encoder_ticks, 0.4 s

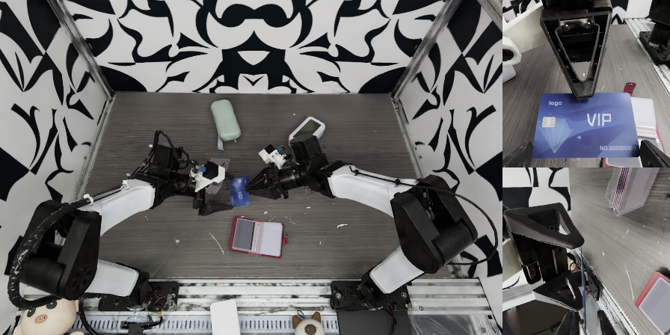R joints 31 95 51 -1 -57 51, 250 11 147, -10 92 -39, 2 -39 -92, 18. L joints -15 84 39 -3 62 48, 247 73 137, 1 -94 -35, -100 -1 -1, 84. Camera -93 18 839, 51 -1 -86, 0 -100 1
2397,3124,2625,2035,1402,2632,18,1877,3005,2487,2014,2756,2596,84

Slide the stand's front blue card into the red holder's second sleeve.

2343,3089,2633,1918,1370,2549,18,1877,3005,2487,2014,2756,2596,80
